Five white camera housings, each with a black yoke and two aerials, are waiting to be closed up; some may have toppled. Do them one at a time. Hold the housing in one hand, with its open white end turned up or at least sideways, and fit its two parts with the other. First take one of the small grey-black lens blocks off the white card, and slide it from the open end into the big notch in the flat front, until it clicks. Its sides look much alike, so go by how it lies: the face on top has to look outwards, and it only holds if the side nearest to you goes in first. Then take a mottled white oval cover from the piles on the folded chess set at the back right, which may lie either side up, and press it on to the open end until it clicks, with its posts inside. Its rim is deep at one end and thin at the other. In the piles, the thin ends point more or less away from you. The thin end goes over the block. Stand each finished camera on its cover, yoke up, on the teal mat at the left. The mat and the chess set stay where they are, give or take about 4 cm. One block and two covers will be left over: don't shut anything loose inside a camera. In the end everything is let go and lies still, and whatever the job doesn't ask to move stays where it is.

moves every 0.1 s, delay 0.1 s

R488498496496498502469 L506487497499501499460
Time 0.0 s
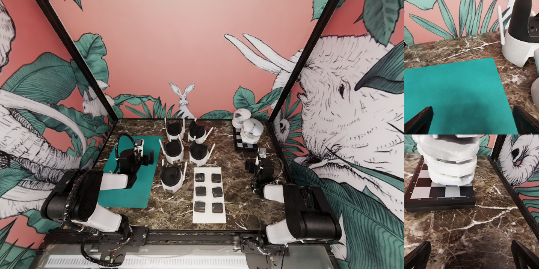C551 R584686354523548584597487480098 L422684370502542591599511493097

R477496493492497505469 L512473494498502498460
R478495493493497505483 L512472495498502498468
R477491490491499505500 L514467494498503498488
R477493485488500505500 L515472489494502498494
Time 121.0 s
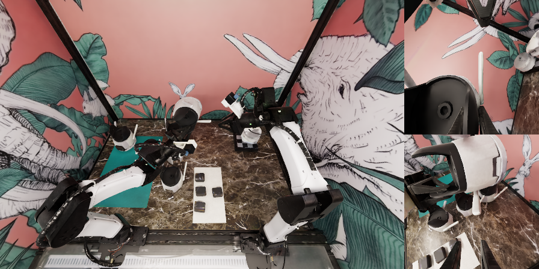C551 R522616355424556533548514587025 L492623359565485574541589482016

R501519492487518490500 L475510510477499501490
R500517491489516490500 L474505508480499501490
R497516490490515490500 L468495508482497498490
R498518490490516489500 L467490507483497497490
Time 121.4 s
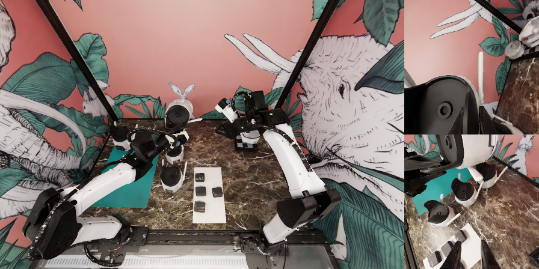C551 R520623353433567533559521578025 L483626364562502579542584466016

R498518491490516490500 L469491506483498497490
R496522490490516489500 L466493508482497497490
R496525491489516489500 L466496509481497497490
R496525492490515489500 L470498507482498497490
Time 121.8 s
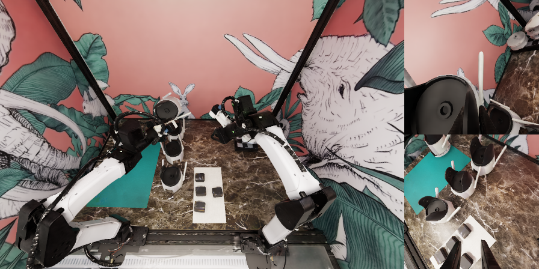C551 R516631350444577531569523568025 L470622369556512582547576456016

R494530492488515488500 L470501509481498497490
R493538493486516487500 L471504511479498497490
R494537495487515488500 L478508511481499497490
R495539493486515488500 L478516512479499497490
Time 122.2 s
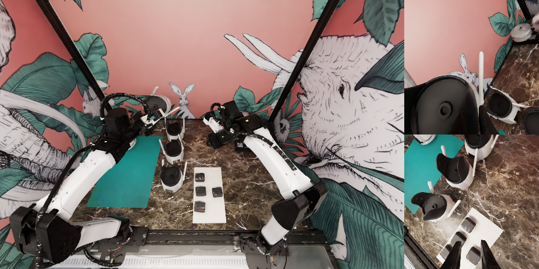C551 R511639346455585526578523558025 L457618374551523583554567449016

R495538490486516487500 L478522512477499497490
R496531491489514489500 L483520510479500498490
R495533488488515488500 L481521509479500497490
R495535487487517487500 L482523507477500497490
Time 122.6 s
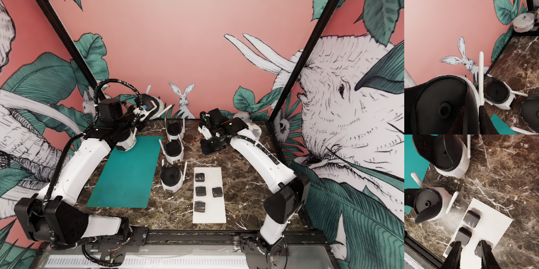C551 R507650342466592517586523546025 L448621379547536581558556441016

R498528490490515489500 L487520504480501497490
R497531487489516487500 L485525504478500496490
R497530486489518486500 L485530502476500495490
R499522489492515488500 L490526500480501496490
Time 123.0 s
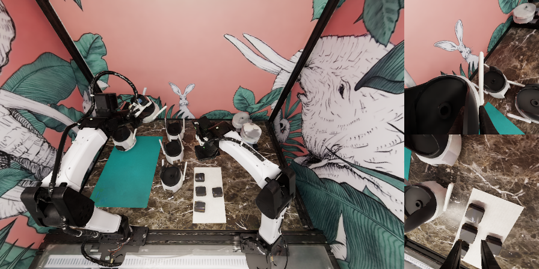C551 R504660338477597508593519533025 L441625382545549575562544435016

R498525487492516488500 L489531499478501495490
R499524487493519487500 L490536496475501495490
R500528486493520485500 L489542496473501493490
R499534484493520484500 L487550495470500493490
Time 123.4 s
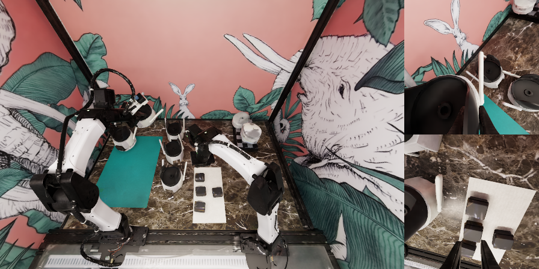C551 R501670333487599500598512518025 L435631385544560567566529430016

R502530491496515488500 L492557490471501493490
R506524497499511492500 L497558488473502493490
R508520501501507494500 L501555487477502494490
R506513503502504495500 L504552488483503494490
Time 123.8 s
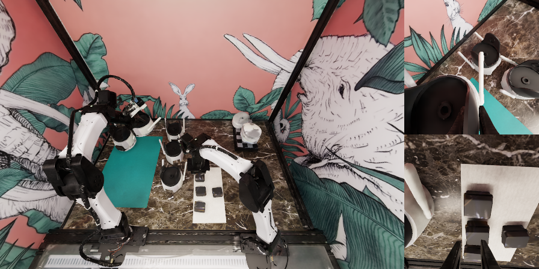C551 R500679328496600493600504505025 L429646386543573553569510429016

R505507505503503496500 L505551489487503495490
R505504505503502496500 L506552489489503495490
R506504504503502496500 L507541492491504495490
R507503503502501496500 L507536494494504496490
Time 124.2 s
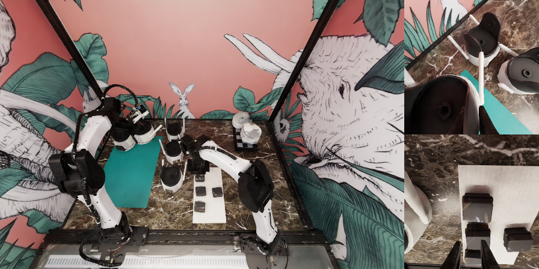C551 R500681328496600494600504503025 L428658384544577546570503428016

R507503503502501496500 L507532494495504496490
R506501503502501496500 L507533492495504496490
R504501502501501497500 L507530491495504496490
R503501500 L507526491495504496490
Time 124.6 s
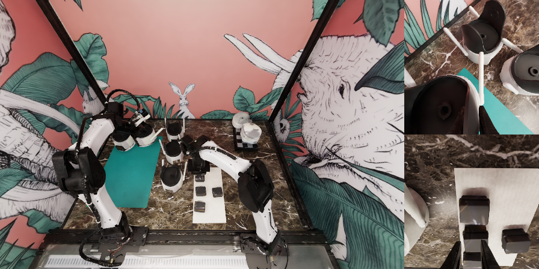C551 R501682329498600496600502502025 L428664385544577546570502428016

R502501499 L507524491495504496490
L507524491495504496490
L508525490494504496490
L508523489494504496490
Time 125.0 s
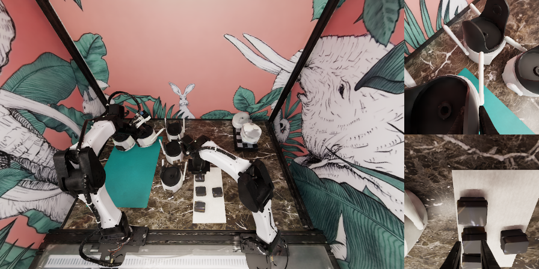C551 R501682330499600496600501502025 L428667385544577547570503429016

L508524489494504496490
L508525488493504496490
L508524488493504496490
L508521488493504496490
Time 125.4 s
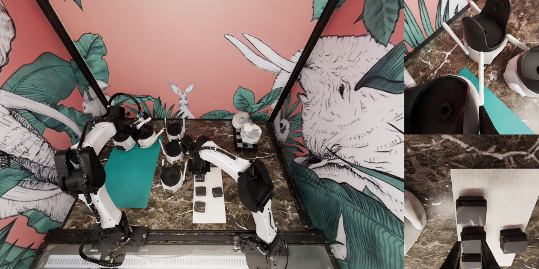C551 R502682329500600496600500502025 L428669385544577547570504429016

L508519488493504496490
L508519488493504496490
L508519487493504496490
L508519487493504496490
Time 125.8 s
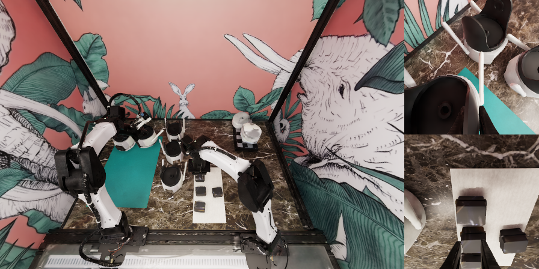C551 R502682329500600496600500502025 L428669386544576547570504428016

L507517488493503496490
L505511491495502497490
L503504494497502498490
L503503495497501498490
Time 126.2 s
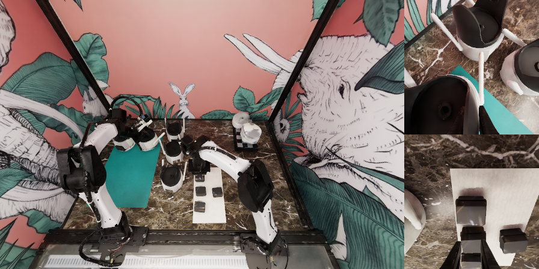C551 R502682329500600496600500502025 L429673384547577543568499427016

L503503495497501499490
L502503496
L502503496
L502503496
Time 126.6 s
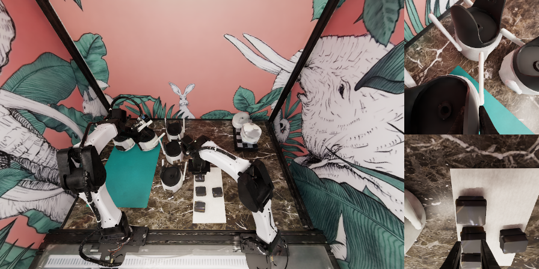C551 R502682329500600496600500502025 L430673383548577543567499426016

L502503496
L502503497
L501502498
L501502498
L500502498
L500502498
L500502498
L500502498
L500502498
L500502498
L500502498
L500501498
L499499500500499500531
L498497502502499501531
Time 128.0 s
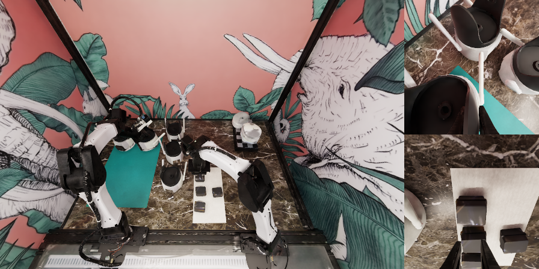C551 R502682329500600495600500502025 L430673383548577542567498426019

L497497503503499501524
L495495509506499502500
L488483502506499503500
L480470495506499503500
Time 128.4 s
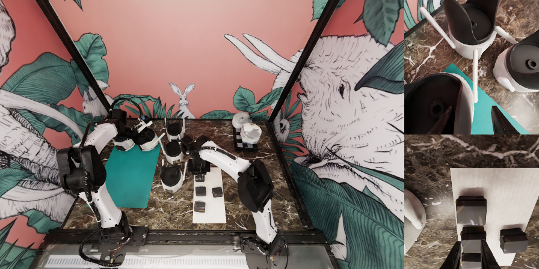C551 R502682329500600495600500502025 L431674381550578538567493426046

L473453484506498504500
L469434477507498505500
L484433471506495507500
L501443468502493508500
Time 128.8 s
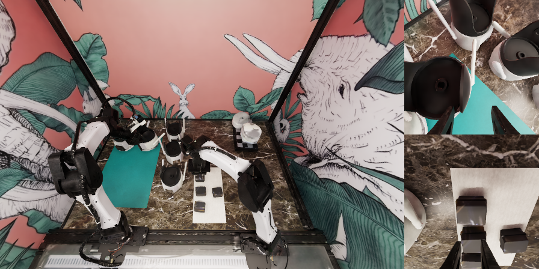C551 R502682329500600495600500502025 L424665374549579537570489429046

L511460467497491508500
L517477468493487510500
L517486471492484512500
L513489476495483512500
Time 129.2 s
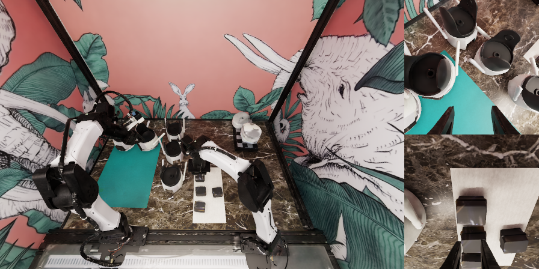C551 R502682329500600495600500502025 L430654363545583534574487434046

L512492475496482513500
L511494476496480513500
L513495476496480514500
L513495476496480513500
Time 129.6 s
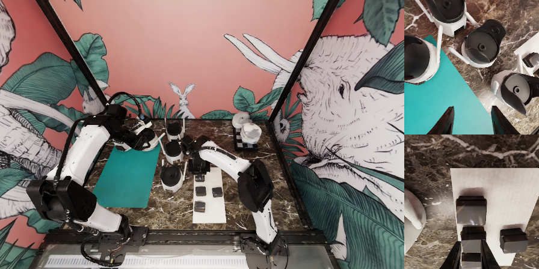C551 R502682329500600495600500502025 L439653352535589528581485444046

L511496475496480512500
L511497473495480512500
L503496483499484510500
L503497482499483510500
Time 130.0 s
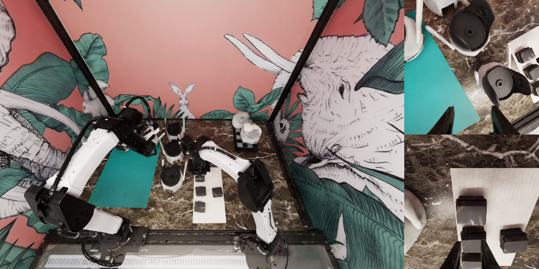C551 R502682329500600495600500502025 L448654341524595519588486455046

L505496480500482510500
L509497476500482511500
L508501478501483510500
L501505485503483510500
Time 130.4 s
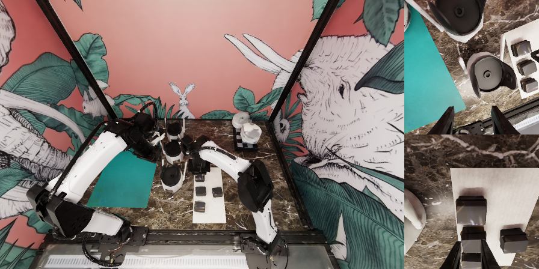C551 R502682329500600495600500502025 L454655332517598512593488466046

L497507491505483509500
L497505496507486508500
L495500503509489506500
L494500509510492505500
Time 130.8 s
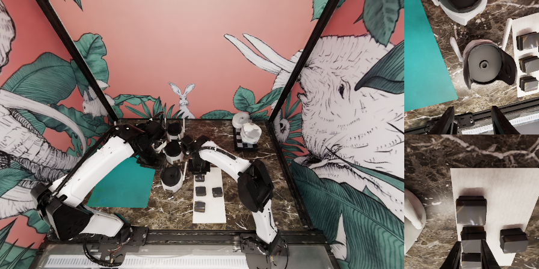C551 R502682329500600495600500502025 L456659324508599507597493478046

L493501512511495504500
L493503513511497503500
L495503515512498502500
L496501517512499502500
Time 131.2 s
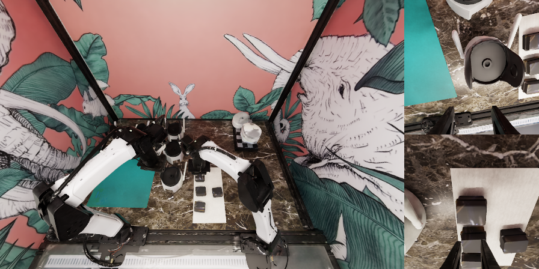C551 R502682329500600495600500502025 L456662323506600505598495482046

L497501517513499502500
L496500517513499502500
L496498516512499502500
L496495516512499502500
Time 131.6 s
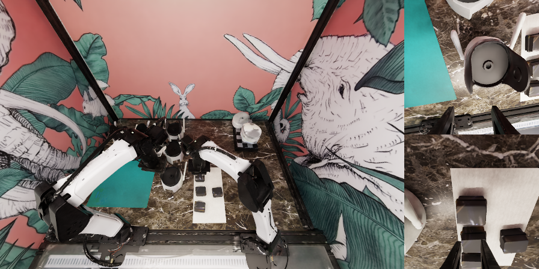C551 R501682329500600495600500502025 L456664323506600505598495483046

L496493516512499502500
L496493516512499502500
L496493516512499502500
L496494514511499502500
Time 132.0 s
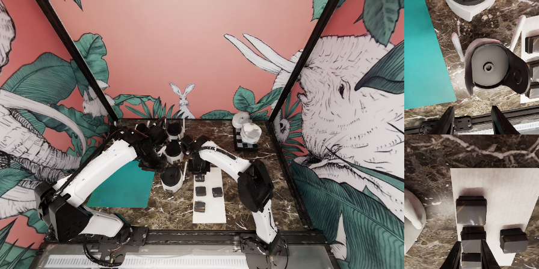C551 R501682329500600495600500502025 L456664325505600508598496483046

L497496510508499502500
L498499506505500501500
L499500503
hold
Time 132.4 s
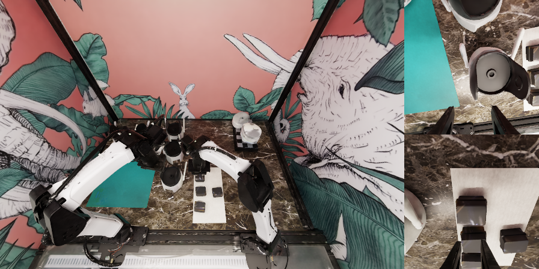C551 R501682329500600495600500502025 L455663327504599515599499484046

hold
hold
hold
R499510502501500500540 L501509496501500500500
